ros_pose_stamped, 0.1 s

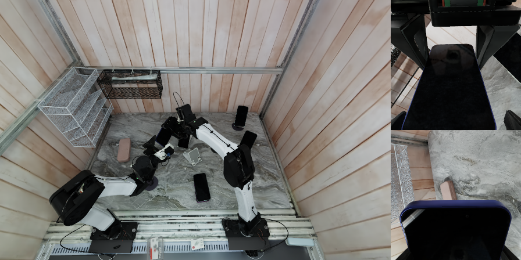R 435 73 215, 37 70 -61, -13 -61 -78, 71. L 363 106 197, 97 -22 0, -14 -59 -79, 93. Camera -128 -63 888, 64 -1 -77, -2 -100 0
right_pose: {position: {x: 0.4351, y: 0.0733, z: 0.2154}, orientation: {x: -0.885, y: 0.141, z: -0.143, w: 0.419}}
right_gripper: {position: 0.0711}
left_pose: {position: {x: 0.3628, y: 0.1063, z: 0.1966}, orientation: {x: -0.595, y: 0.382, z: -0.665, w: 0.240}}
left_gripper: {position: 0.0933}

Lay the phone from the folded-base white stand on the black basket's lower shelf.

right_pose: {position: {x: 0.4353, y: 0.0733, z: 0.2124}, orientation: {x: -0.886, y: 0.141, z: -0.143, w: 0.417}}
right_gripper: {position: 0.0298}
left_pose: {position: {x: 0.3656, y: 0.1013, z: 0.2036}, orientation: {x: -0.591, y: 0.379, z: -0.674, w: 0.228}}
